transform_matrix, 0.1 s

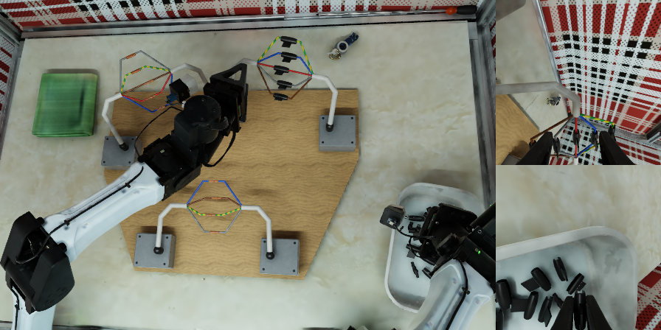R 247 -468 59, 49 3 -87, 82 -35 45, 10. L 510 -118 173, 86 -38 -33, 32 -10 94, 44. Camera 123 -238 942, 26 14 -95, 0 -99 -14
right matrix: 0.295 0.820 0.490 0.247 0.935 -0.353 0.030 -0.468 0.198 0.450 -0.871 0.059; gripper: 0.010
left matrix: 0.391 0.320 0.863 0.510 0.920 -0.100 -0.380 -0.118 -0.035 0.942 -0.333 0.173; gripper: 0.044

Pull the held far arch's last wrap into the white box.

right matrix: 0.318 0.828 0.463 0.238 0.927 -0.374 0.031 -0.469 0.199 0.419 -0.886 0.046; gripper: 0.000
left matrix: 0.379 0.324 0.867 0.515 0.925 -0.104 -0.366 -0.118 -0.029 0.940 -0.339 0.173
